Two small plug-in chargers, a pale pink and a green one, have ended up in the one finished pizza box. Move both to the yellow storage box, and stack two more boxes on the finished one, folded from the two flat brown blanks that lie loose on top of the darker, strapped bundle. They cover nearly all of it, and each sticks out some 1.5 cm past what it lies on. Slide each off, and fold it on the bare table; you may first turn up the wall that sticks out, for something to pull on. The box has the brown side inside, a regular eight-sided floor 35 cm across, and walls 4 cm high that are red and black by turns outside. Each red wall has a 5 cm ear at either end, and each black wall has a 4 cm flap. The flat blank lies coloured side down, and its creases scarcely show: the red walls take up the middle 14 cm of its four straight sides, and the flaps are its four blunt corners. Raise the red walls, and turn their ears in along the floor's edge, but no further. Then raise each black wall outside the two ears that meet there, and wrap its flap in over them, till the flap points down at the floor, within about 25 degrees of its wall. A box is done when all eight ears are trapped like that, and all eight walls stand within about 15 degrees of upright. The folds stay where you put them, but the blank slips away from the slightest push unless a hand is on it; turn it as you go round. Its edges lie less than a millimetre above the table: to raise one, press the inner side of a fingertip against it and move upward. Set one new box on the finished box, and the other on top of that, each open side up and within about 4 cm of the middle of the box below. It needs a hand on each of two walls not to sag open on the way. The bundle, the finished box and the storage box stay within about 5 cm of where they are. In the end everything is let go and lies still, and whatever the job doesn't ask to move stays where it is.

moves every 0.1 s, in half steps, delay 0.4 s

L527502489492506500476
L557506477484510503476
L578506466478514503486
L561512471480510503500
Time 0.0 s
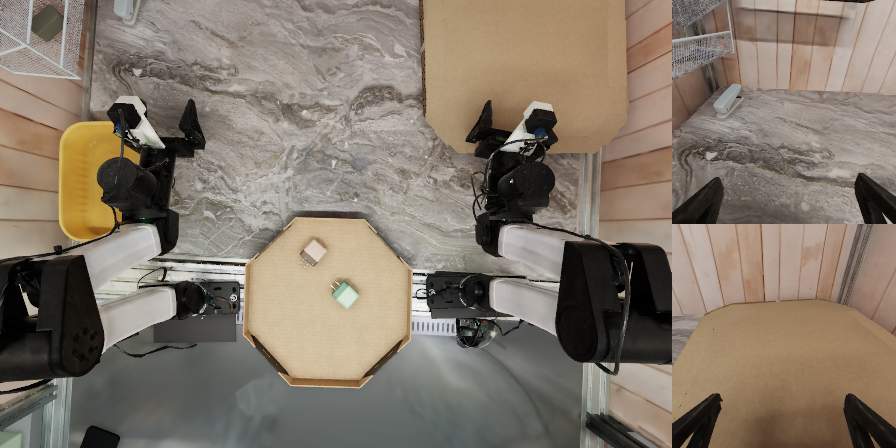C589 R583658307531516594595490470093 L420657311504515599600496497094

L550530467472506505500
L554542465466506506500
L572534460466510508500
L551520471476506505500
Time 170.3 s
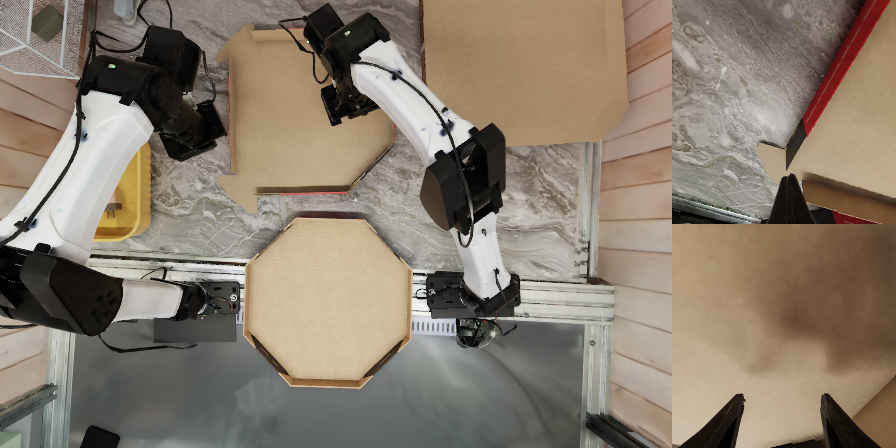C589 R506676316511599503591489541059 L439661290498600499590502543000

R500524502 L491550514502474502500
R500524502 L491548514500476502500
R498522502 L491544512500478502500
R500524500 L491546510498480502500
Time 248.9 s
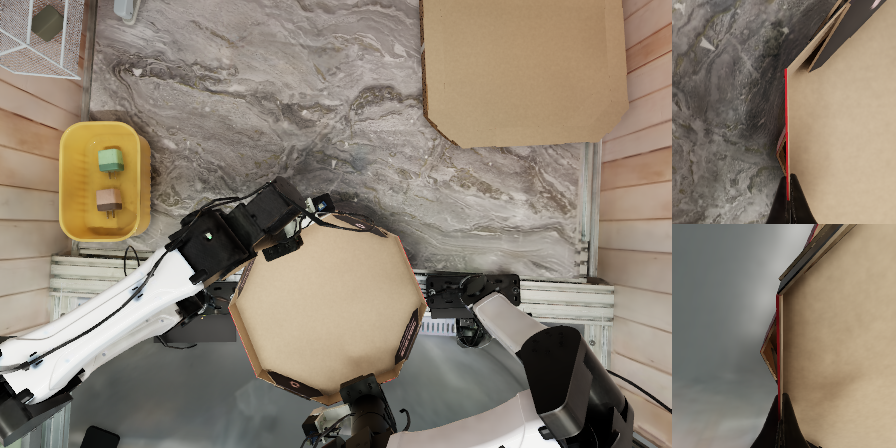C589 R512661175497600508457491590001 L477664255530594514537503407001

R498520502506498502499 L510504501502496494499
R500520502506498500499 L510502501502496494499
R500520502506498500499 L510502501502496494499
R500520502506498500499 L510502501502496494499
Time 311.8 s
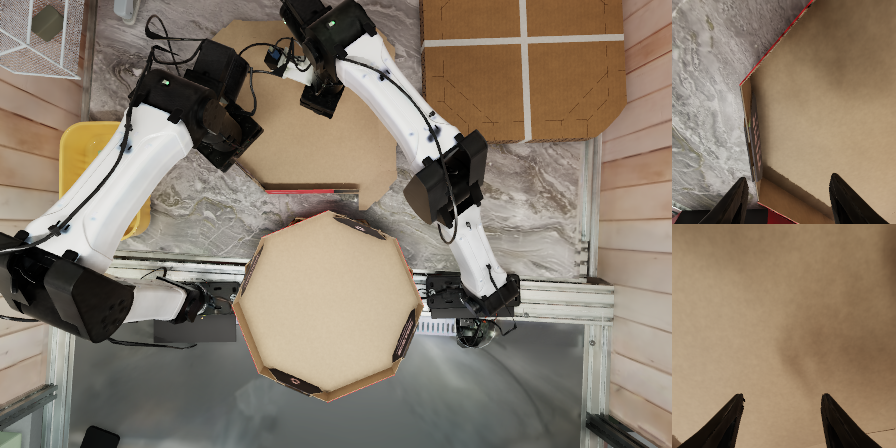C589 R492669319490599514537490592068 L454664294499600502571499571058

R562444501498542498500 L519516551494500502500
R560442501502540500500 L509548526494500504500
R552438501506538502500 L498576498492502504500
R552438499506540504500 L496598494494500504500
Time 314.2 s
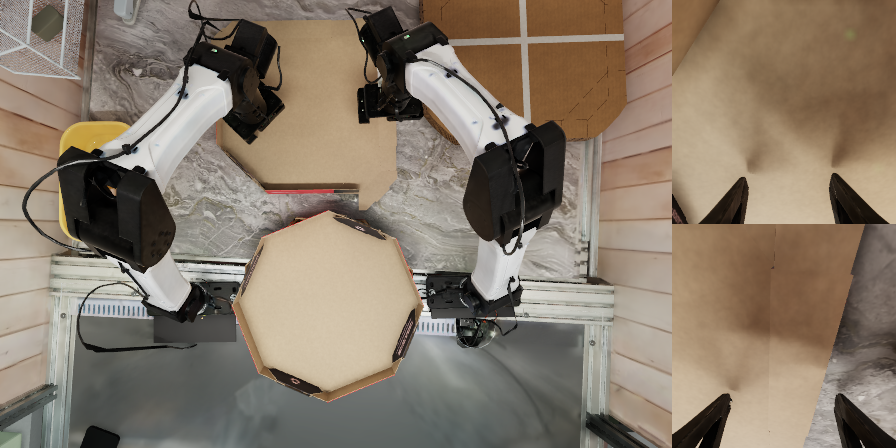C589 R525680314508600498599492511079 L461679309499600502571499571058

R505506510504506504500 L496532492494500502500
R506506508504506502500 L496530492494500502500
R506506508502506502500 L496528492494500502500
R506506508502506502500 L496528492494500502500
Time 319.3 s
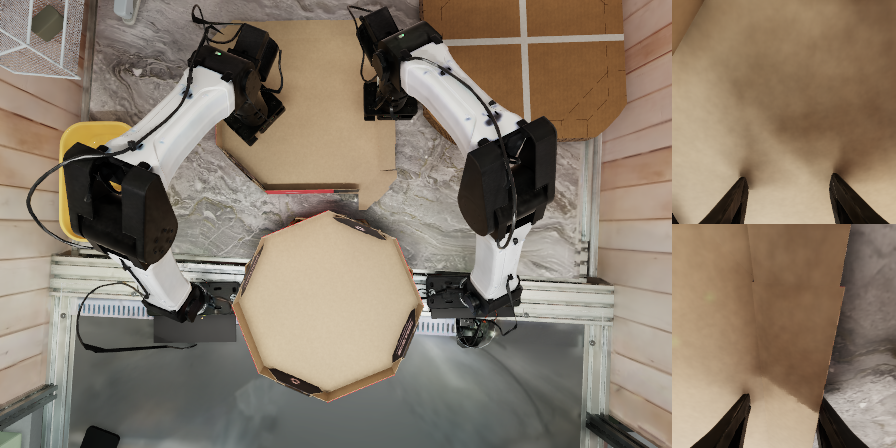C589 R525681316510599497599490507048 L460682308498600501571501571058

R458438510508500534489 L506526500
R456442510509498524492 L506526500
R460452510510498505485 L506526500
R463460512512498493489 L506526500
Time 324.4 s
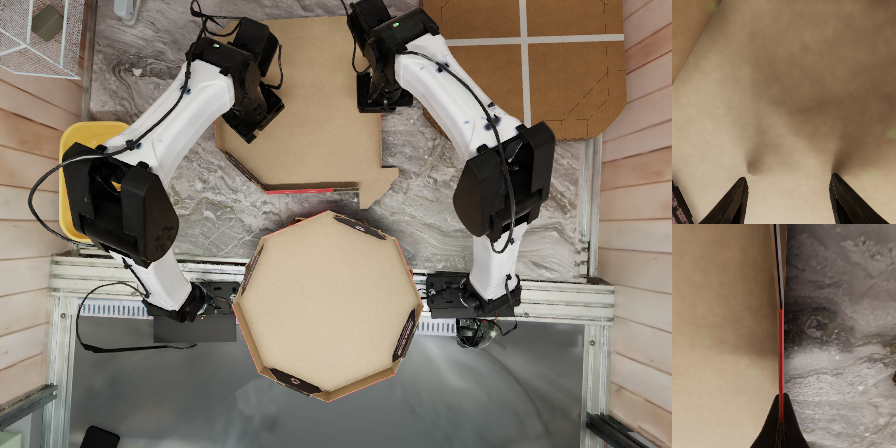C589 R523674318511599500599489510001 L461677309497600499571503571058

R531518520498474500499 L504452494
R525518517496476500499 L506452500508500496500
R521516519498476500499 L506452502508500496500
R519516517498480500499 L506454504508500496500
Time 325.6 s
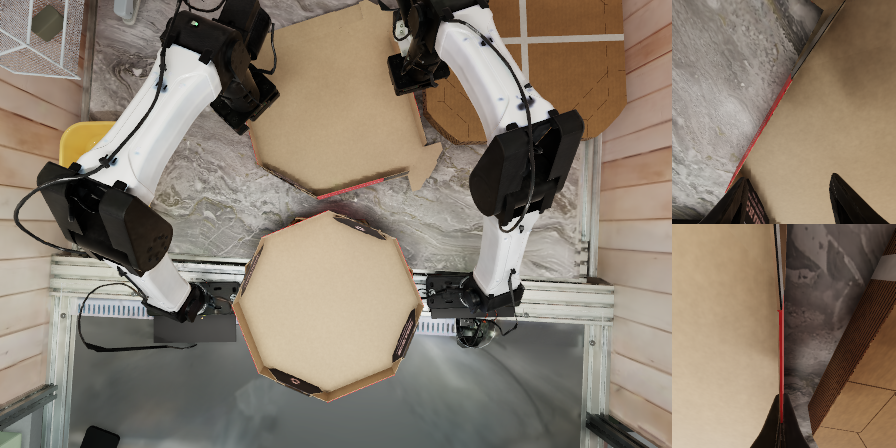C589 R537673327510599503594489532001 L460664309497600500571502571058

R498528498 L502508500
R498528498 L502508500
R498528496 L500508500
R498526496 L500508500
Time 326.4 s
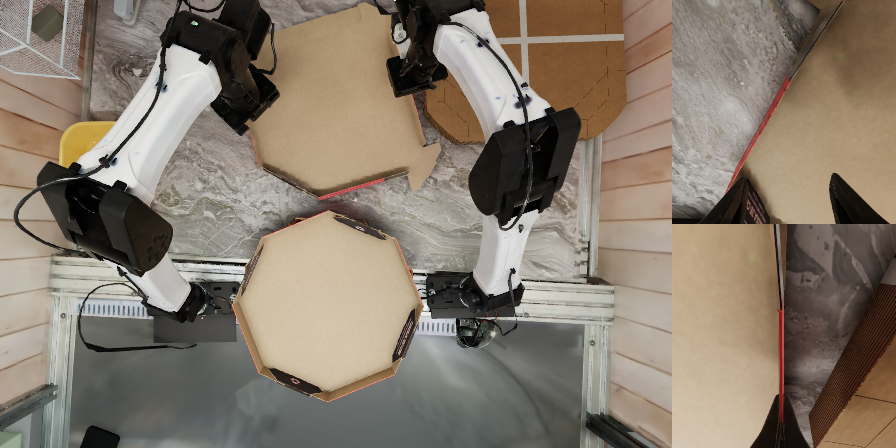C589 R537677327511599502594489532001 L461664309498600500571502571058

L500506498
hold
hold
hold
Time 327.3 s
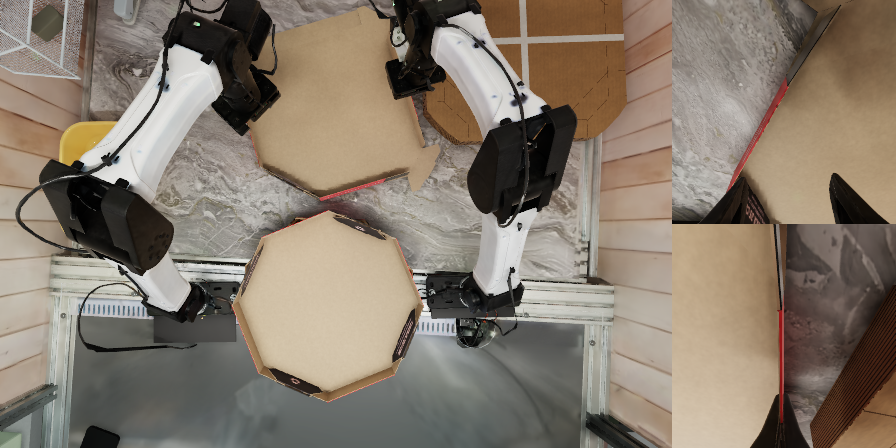C589 R537678327511599502594489533001 L461666309497600499571502571058

R500498498498500500529
R500498498498500500529
R500498500500500500521
hold
R498498504
R500498504
R500468504502510500500 L515498521
R500438504502520500500 L528500541
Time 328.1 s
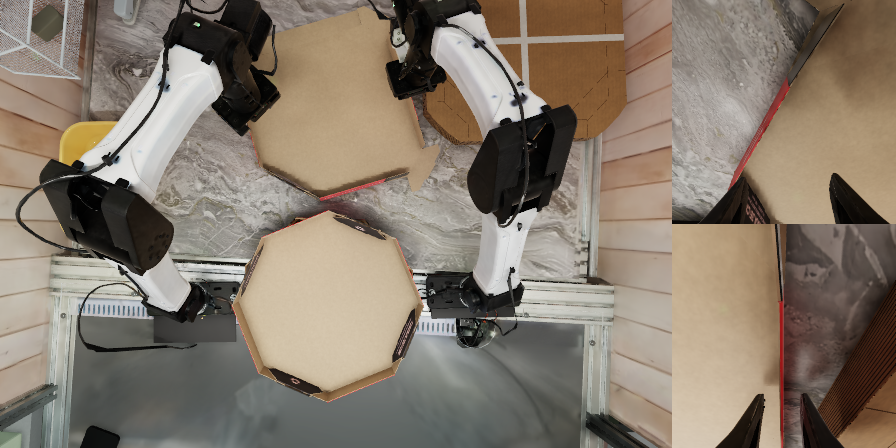C589 R537678327511599501594489533029 L461666309497600499571502571058

R498422504502526500500 L535500550
R498410504504530502500 L537500550
R502408494504534502500 L534496544
R503416488502532502500 L530494541
R516440469500532500470 L515526519
R528460451498532500470 L500558496492496504500
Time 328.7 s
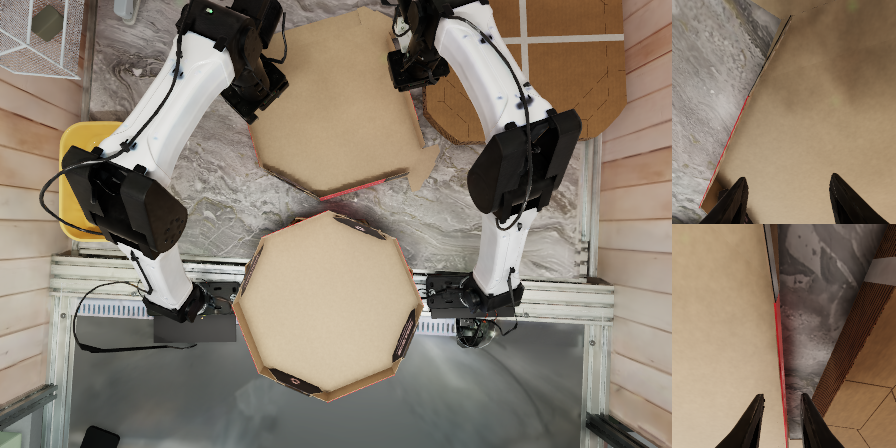C589 R536669329510599503596489525029 L466667316498600501572501570058

R537476436496532500488 L493582488494496504500
R530482454500526500500 L498568500
R534488462506528502500 L505540512
R540492458508532502500 L507516522508498496500
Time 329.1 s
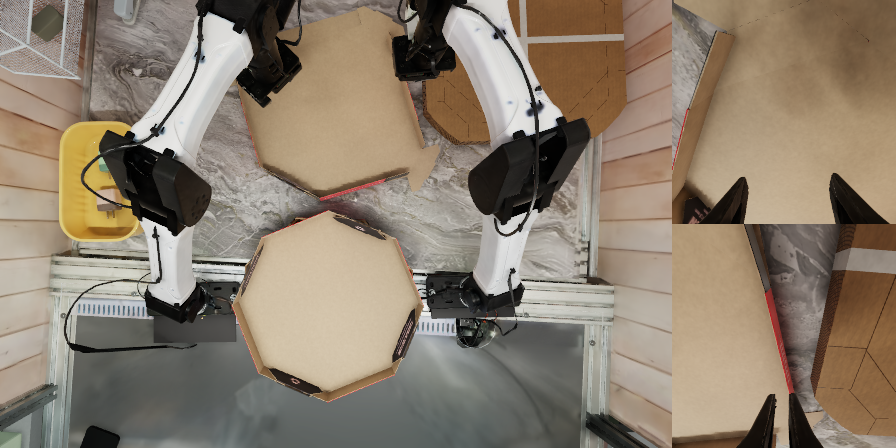C589 R538662325511599500599489511000 L470670321498600500572502570058

R540494452508532502500 L505510516506498498500
R542488454512534503500 L502514508
R540490456514536503500 L500516504
R538494458512532503500 L498518502
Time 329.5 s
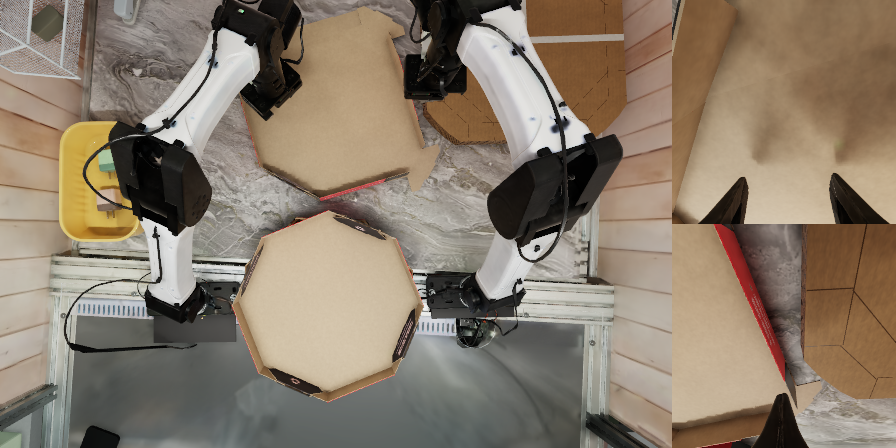C589 R544662314513599493599487500000 L470678320497600498571503570058

R523512481510534501500 L498518502
R508528504510534501500 L498520502
R501540512508532502500 L498518502
R501530512508524502500 L498516502
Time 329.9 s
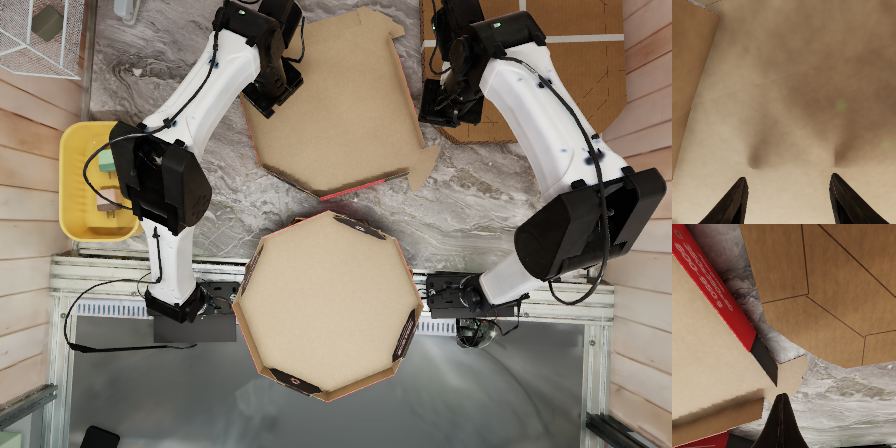C589 R551662303512599492598487485000 L470679321497600500571502570058

R501526512506522502500 L498516500
R501524512506520502500 L498516502
R501526510504520502500 L498516502
R502528506502518500500 L498514500
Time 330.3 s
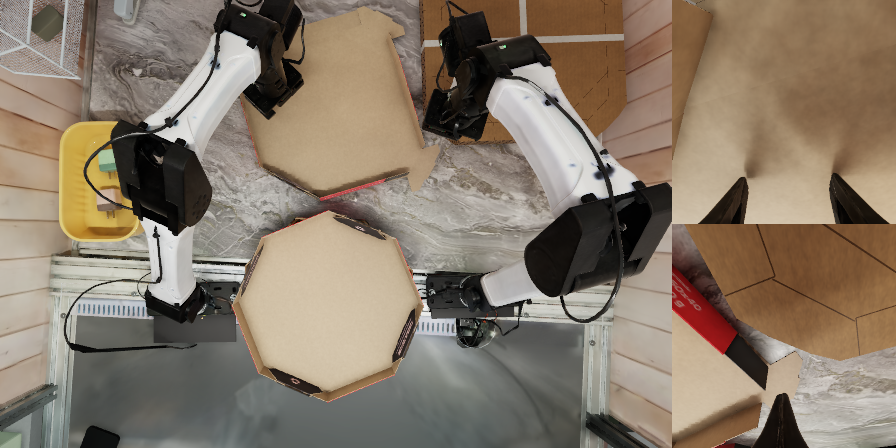C589 R552666302511599493595487472000 L470681321497600500571502570058

R502526506502516500500 L498514500
R502528504500516500500 L498512500
R502530504500516500500 L498512500
R502528504500514500500 L498512500
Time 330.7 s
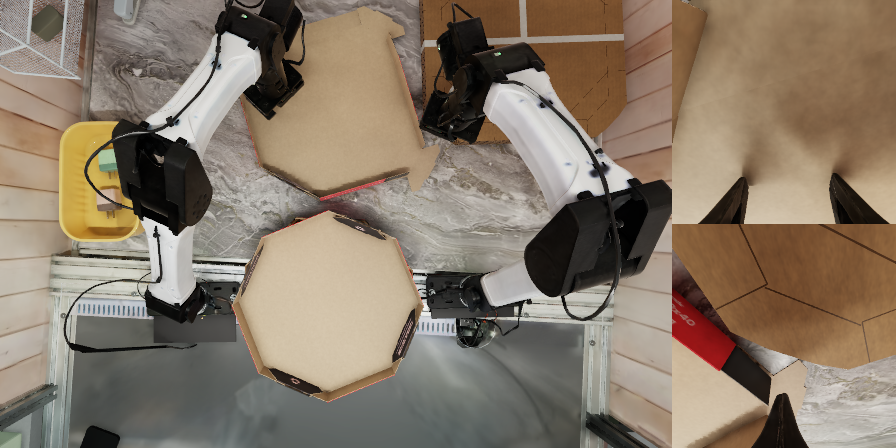C589 R552669303510599494593488465000 L470682321497600500571502570058

R502522504500510500500 L498512500
R502516502500508500500 L498512500
R502512502 L498512500
R504512500 L498512500
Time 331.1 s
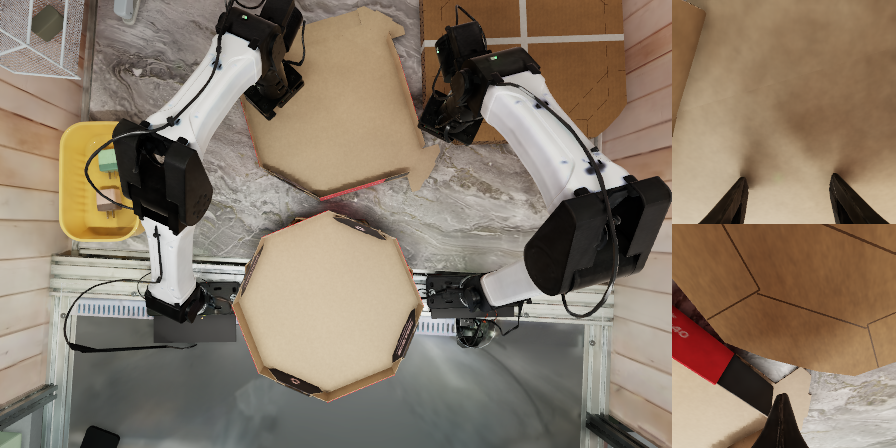C589 R552671303510599494591488460000 L470682321497600500571502570058

R504512500 L498512500
R504510500 L498512500
R504508500 L498510500
L498510500
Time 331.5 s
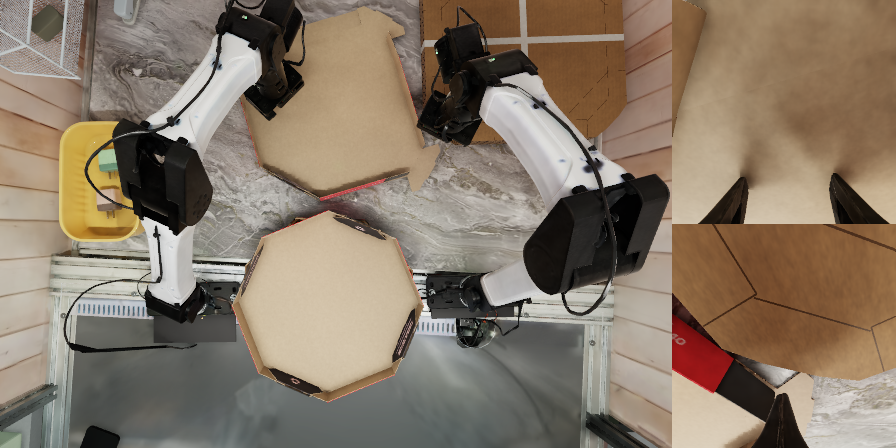C589 R552672304510599495590489458000 L470682321497600500571502570058

L498510500
L498510500
L498510500
L498510500
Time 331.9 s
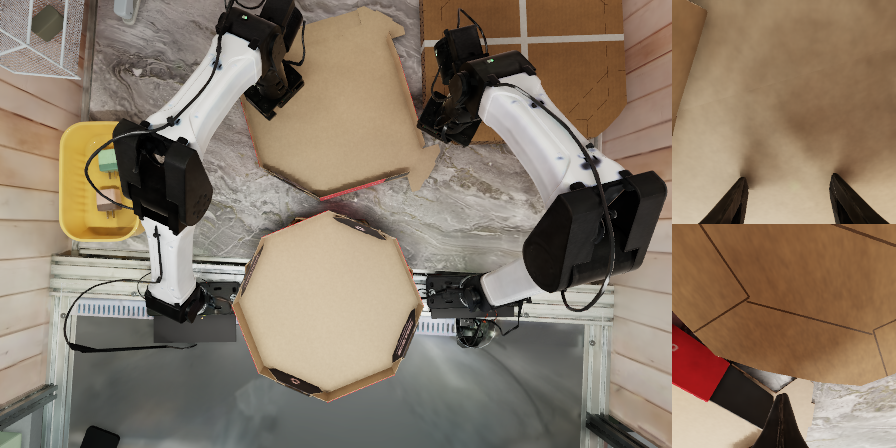C589 R552673303510599494589488457000 L470682321498600500571502571058

L498510500
R474510493 L502520498
R447520489 L504530496
R427518482 L504528494
R415512478 L504528494
R435500481 L502528494
R455496486 L502528494
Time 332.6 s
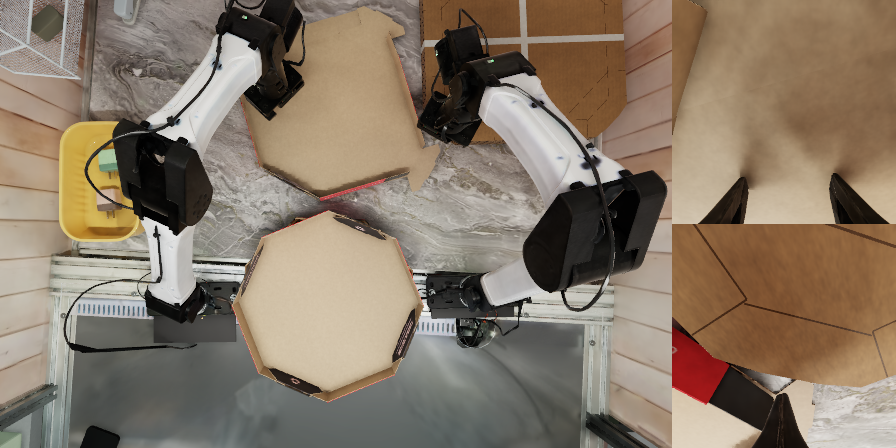C589 R551674303510599494589488456000 L470682321498600500571502571058

R478496493 L502528494
R486496495 L502528494
R490496495 L502528494
R490496495 L504528494
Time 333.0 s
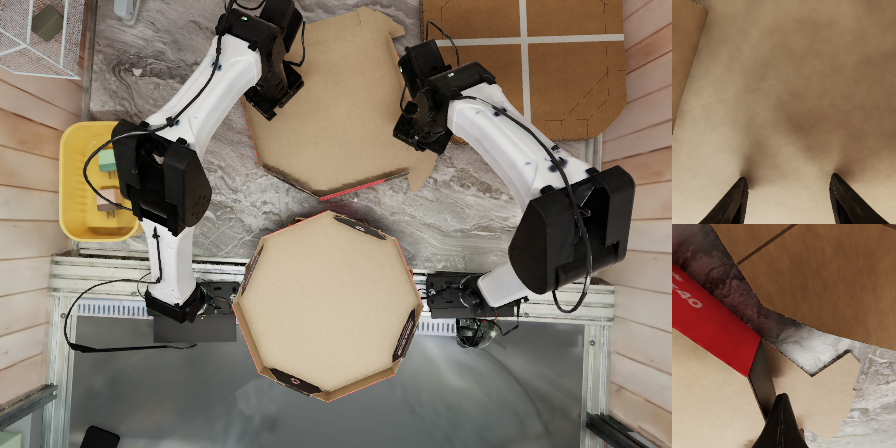C589 R540676300510599494590488457000 L470682321498600501570501571058

R515486479 L502528494
R538474468 L502528494
R558460457 L504528494
R543454476506496504500 L502528494
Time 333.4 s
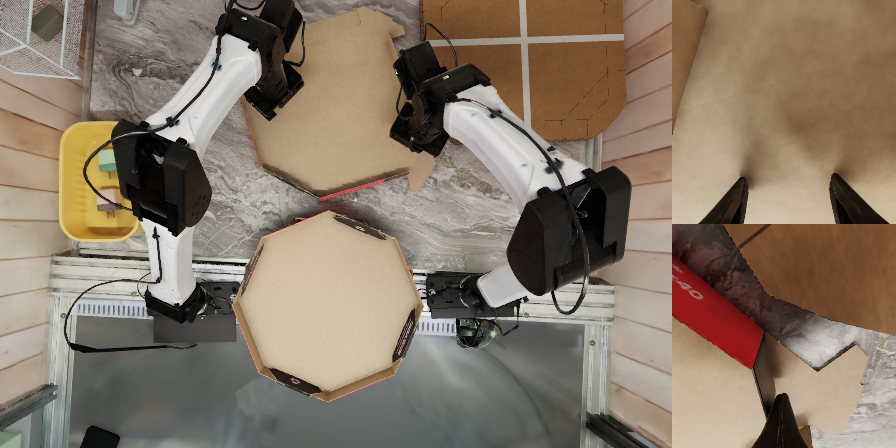C589 R540676299510599493589488455000 L470682321498600501570501571058

R532462462506494504500 L504528494
R525480441504492502500 L504528494
R528488418502494500500 L502528494
R502482424504496502500 L502528494
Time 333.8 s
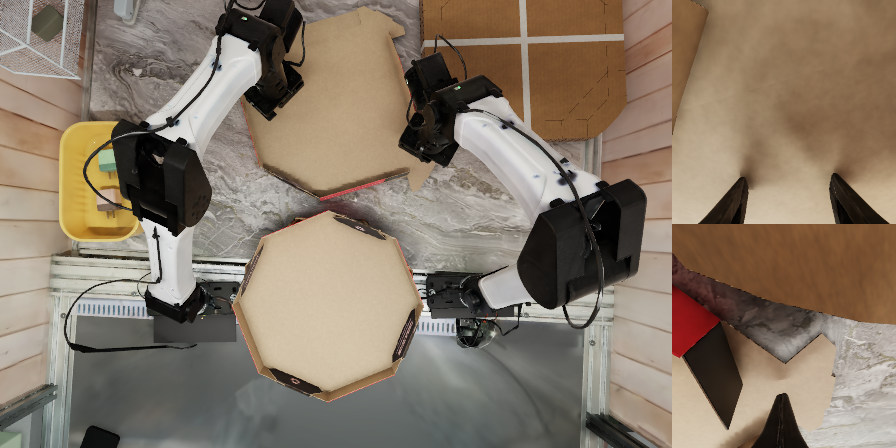C589 R547674294510599492588487454000 L470682321498600501570501571058

R475480433508496502500 L504528494
R453484434508496502500 L504528494
R460488452506498502500 L502528494
R454498464506502502500 L504528494
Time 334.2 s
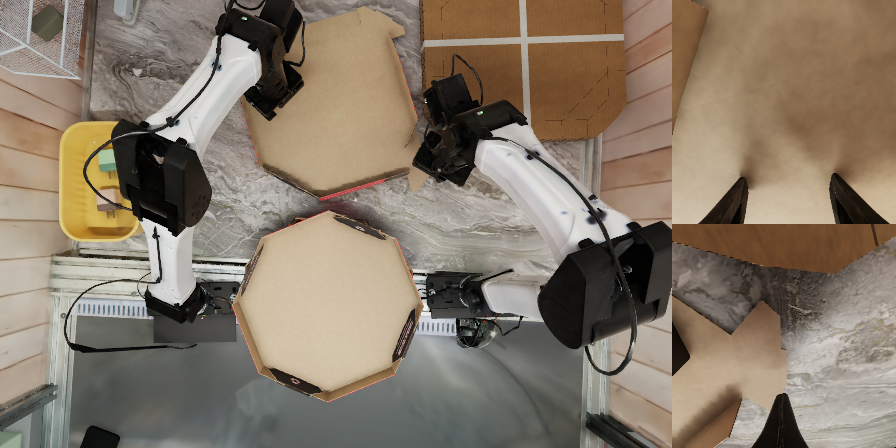C589 R552674282511599490588486455000 L470682321498600501570501571058

R445510473506504502500 L504528494
R432518467504504502500 L502528494
R442516509504504502500 L504528494
R459514552504506502500 L502528494
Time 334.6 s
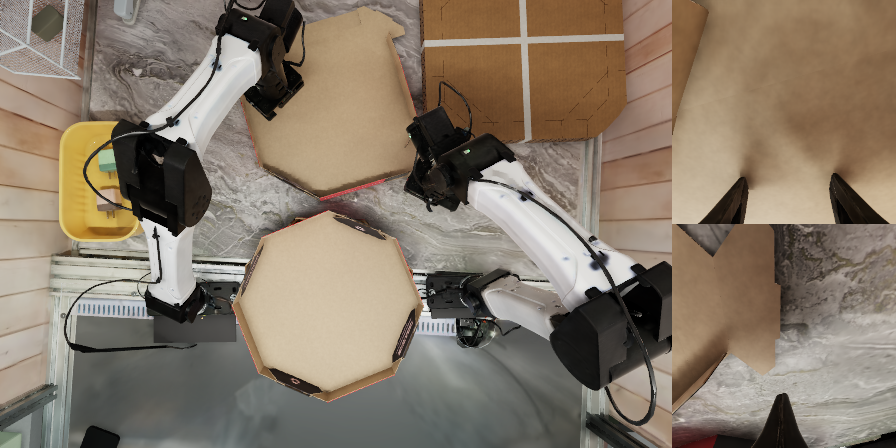C589 R545673273511599492590487458000 L470682321498600501570501571058

R466508586506506502500 L502528494
R470494580510502505500 L504528494
R474488577508500506500 L502528494
R478486573506496504500 L504528494
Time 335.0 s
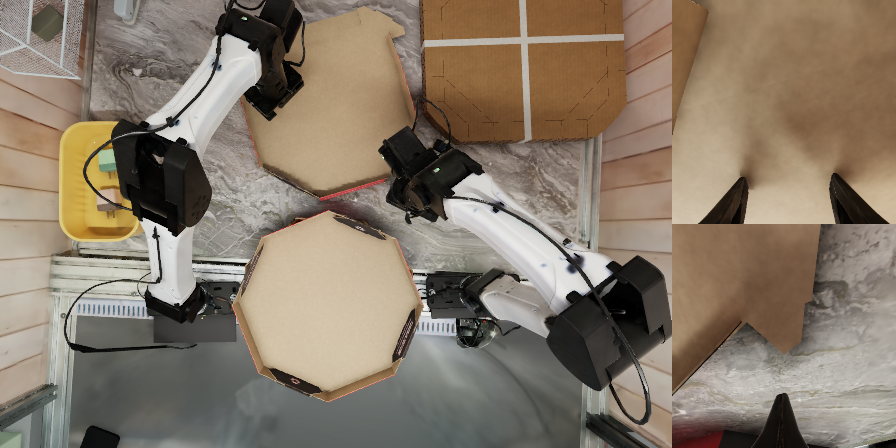C589 R537678270512599490590485458000 L470682321498600501570501571058

R483484565 L504528494
R488482549504494502500 L502528494
R497480522 L502528494
R499480512 L504528494
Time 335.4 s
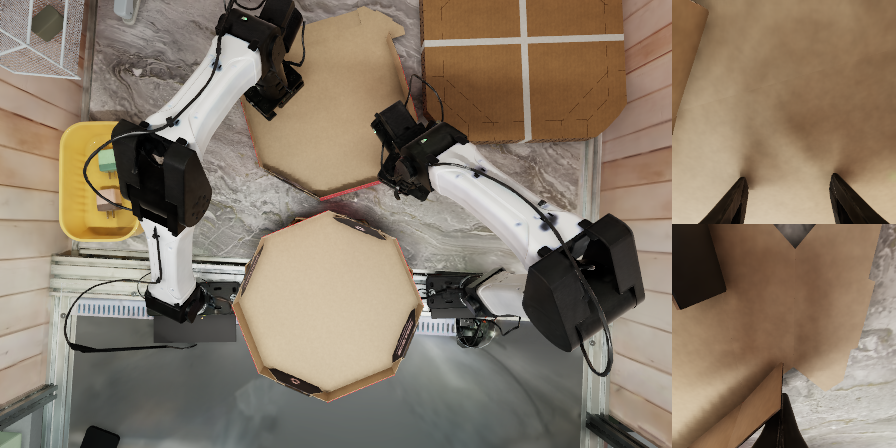C589 R533678282510599492588487455000 L470682321498600501570501571058

R500484506 L504528494
R500486506 L502528494
R528478499 L502528494
R554468491504498504500 L502528494
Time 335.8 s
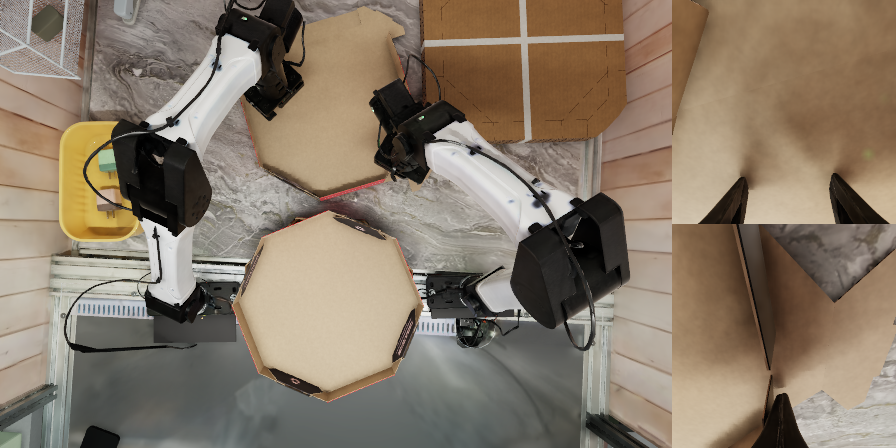C589 R532677287509599494589489455000 L470682321498600501570501571058

R569460484504496506500 L502528494
R549460483506494506500 L502528492
R534480498506492506540 L504528494
R528502505504490506540 L502528494
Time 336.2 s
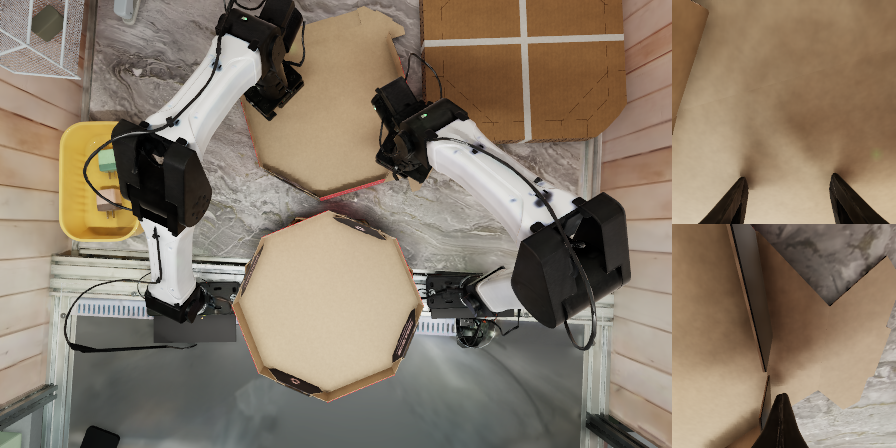C589 R536677287510599493588488455000 L470682321498600501570501571058

R528512505502492506530 L504528494
R517512511506494506537 L504528494
R499510516508492504535 L502528494
R491506512508492504518 L502528494
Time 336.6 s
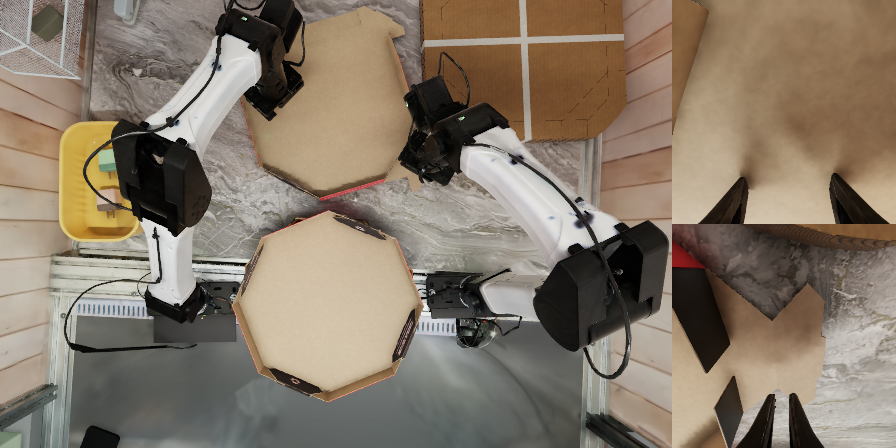C589 R544675286507600494588491454039 L470682321498600501570501571058

R491508510506494502500 L502528494
R492512506504494502500 L504528494
R494516502502494502500 L502528494
R494518502502494502500 L502528494
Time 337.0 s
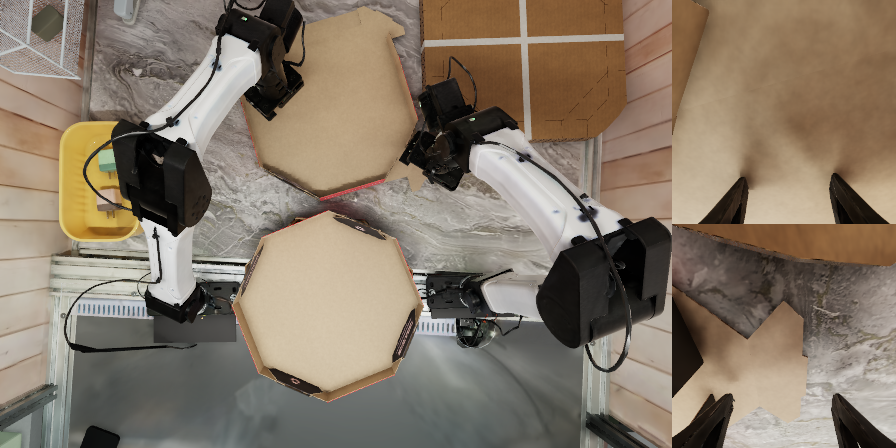C589 R547677286506600495588492454075 L470682321498600501570501571058

R494516502502494502500 L504528494
R494514504 L504528494
R494508506 L504528494
R494506504 L502528494
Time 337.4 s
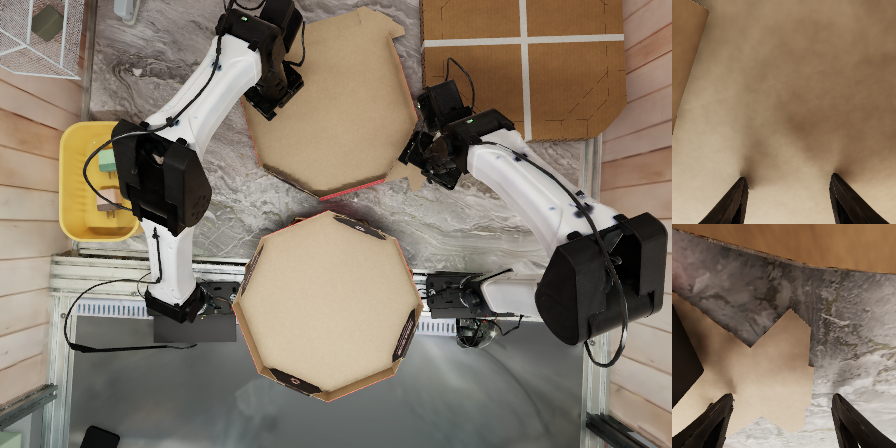C589 R547680287506600495589493454075 L470682321498600501570501571058

R494504504 L502528494
R496506502 L504528494
R496506502 L504528494
R496506502 L504528494
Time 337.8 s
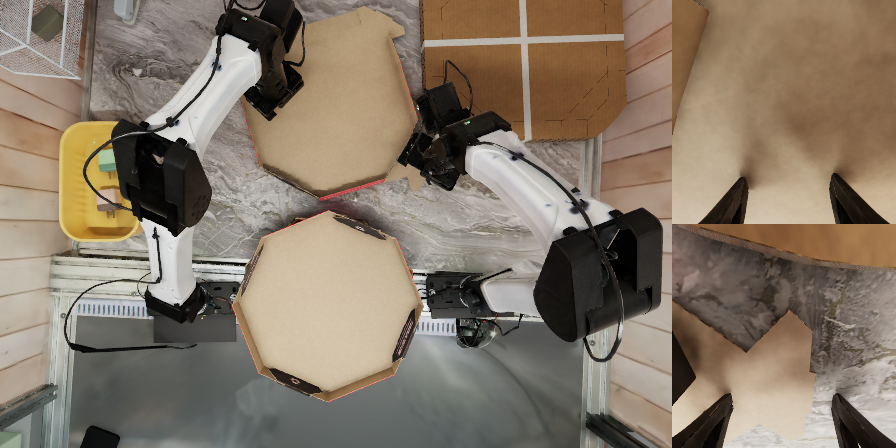C589 R547681286506600495589493454075 L470682321497600501570501571058

R496506502 L504528494
R496504502 L504528494
R496504502 L504528494
R496506502 L504528494
R496506502 L504528494
R496504502 L504528494
R496504502 L502528494
R492502508 L506528494
R489500513 L508528494
R485502515 L508528494
R481504519 L508528494
R483506517502496498495 L508528494
R485508517502496498495 L508528494
R485508517504496498492 L508528494
R487508515504496498495 L508528494
R489508515504496498492 L508528494
R491508512504498496494 L508528494
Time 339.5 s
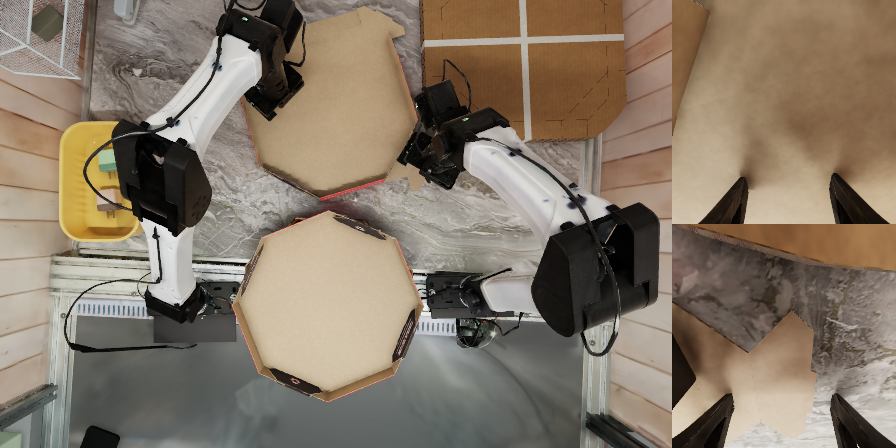C589 R546681287506600493589491455070 L470682321497600501570501571058

R491508512504498496491 L508528494
R493510512504498494494 L508528494
R495510510502498494491 L508528494
R495510510502498494493 L508528494
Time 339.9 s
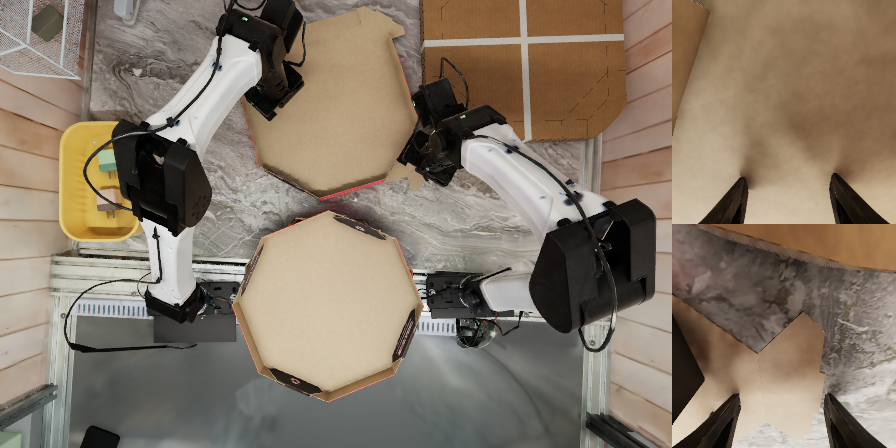C589 R545681288506600493589492455061 L470682321497600501570501571058

R495510510499498490493 L508528494
R493508512497496486500 L508528494
R491506512493496476500 L508528494
R491502512490496470500 L508528494
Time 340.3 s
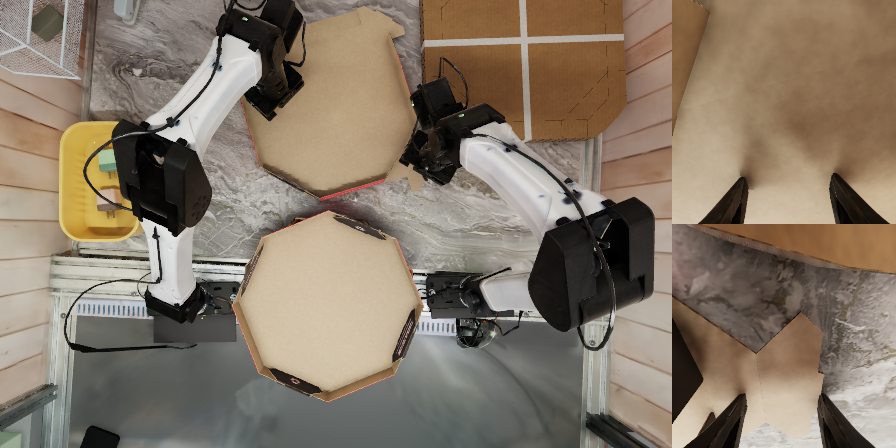C589 R546681287508599492589489455052 L470682321497600501570501571058

R493502512486496465500 L508528494
R493500510486496463500 L508528494
R493506512497498482500 L508528494
R493512512512498503500 L508528494
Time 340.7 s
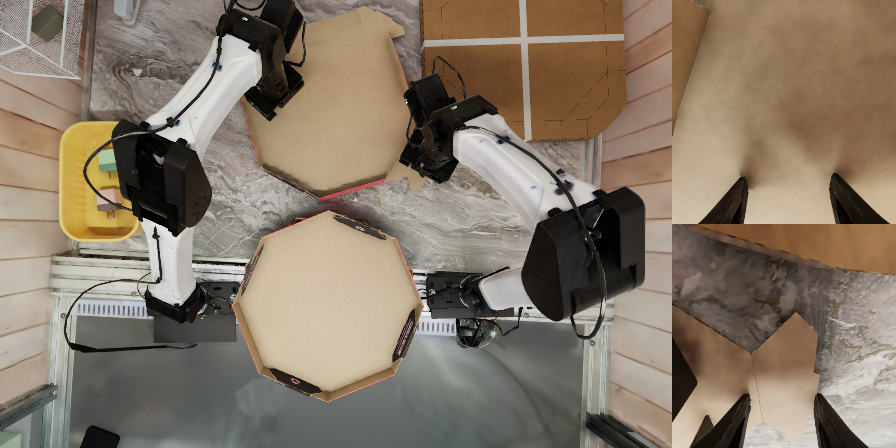C589 R546680287518597486587478457049 L470682321497600501570501571058

R495518510523498527518 L508528494
R495520510528498539518 L508528494
R489520517526498541510 L508528494
R477516521524494537500 L508528494
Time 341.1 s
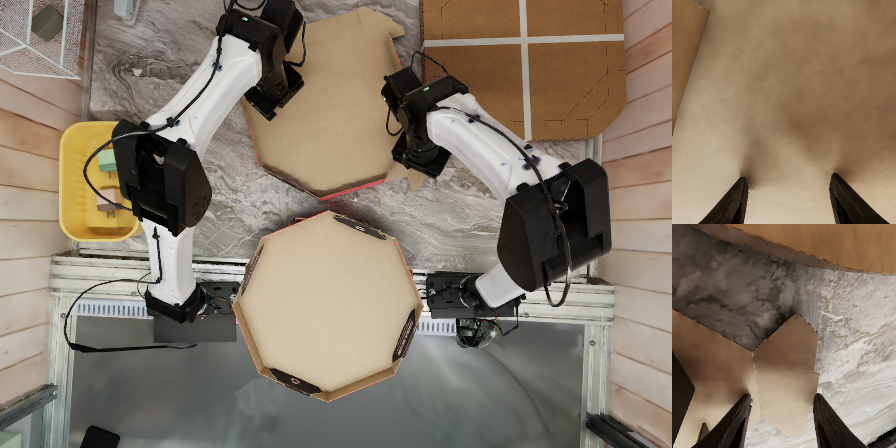C589 R545680288530593480584464459048 L470682321497600501570501571058

R471510525517492525484 L508528494
R467506526513492517484 L508528494
R469492526511494513490 L508528494
R473480519511494511500 L508528494
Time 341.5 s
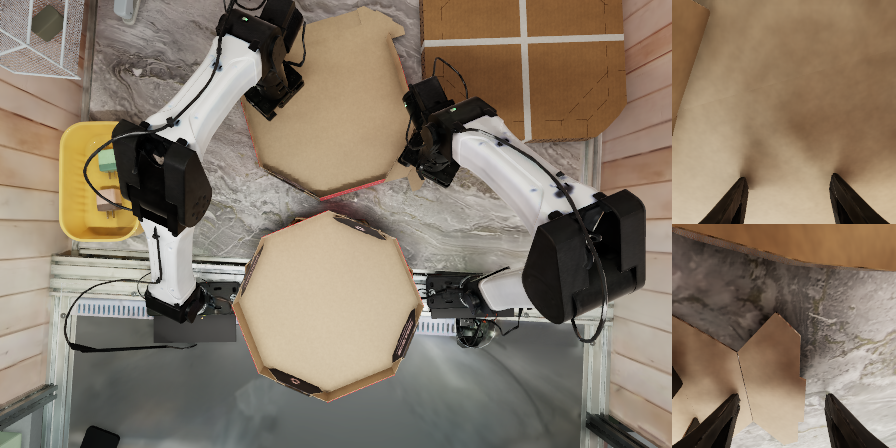C589 R548680286514598489587482454065 L470682321497600501570501571058

R473464521513496519500 L508528494
R467448524519496527500 L508528494
R461440526522496535495 L508528494
R455440528526494537495 L508528494
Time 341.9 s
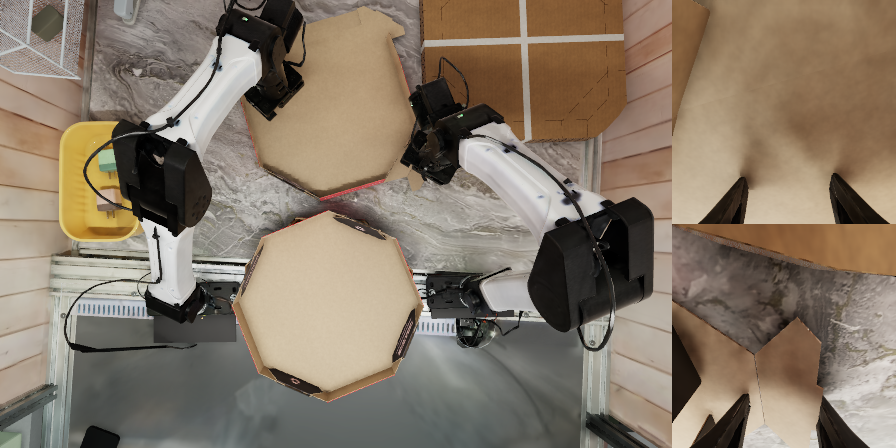C589 R546681287509599493588489455049 L470682321497600501570501571058

R459460526519494525489 L508528494
R465478524511494513491 L508528494
R481496515500494494485 L508528494
R491504510493496478489 L508528494
R498512504491496472482 L508528494
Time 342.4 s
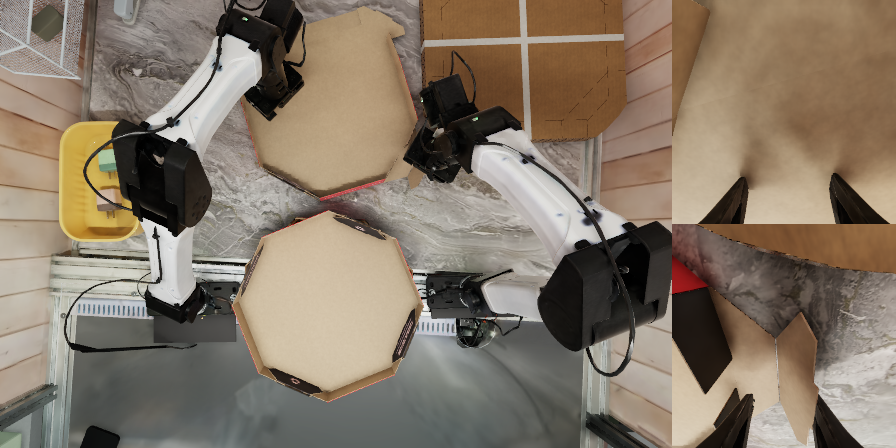C589 R543675289496600500589503454041 L470682321497600501570501571058

R510514497491496472487 L508528494
R516506495495498480486 L508528494
R512498499499498488492 L508528494
R506490504502498492490 L508528494
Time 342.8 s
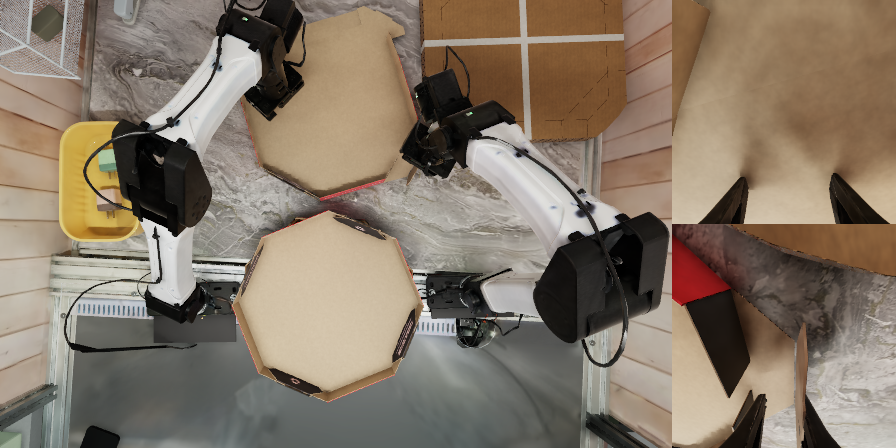C589 R541677291501600496589497455021 L470682321497600501570501571058

R502490506504498494500 L508528494
R498490506 L508528494
R500488506 L508528494
R500488508 L508528494
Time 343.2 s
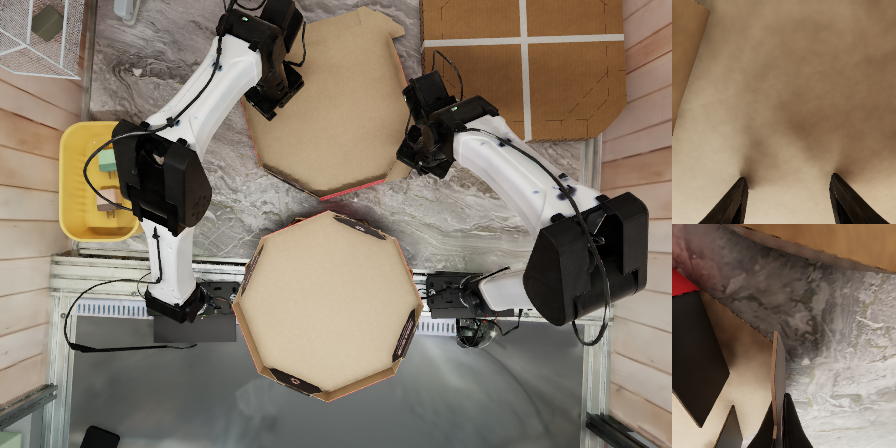C589 R543679289508599492589489456001 L470682321497600501570501571058

R498474508495500482500 L508528494
R497458510488500469499 L508528494
R491452512482500459499 L508528494
R487452513480500455499 L508528494
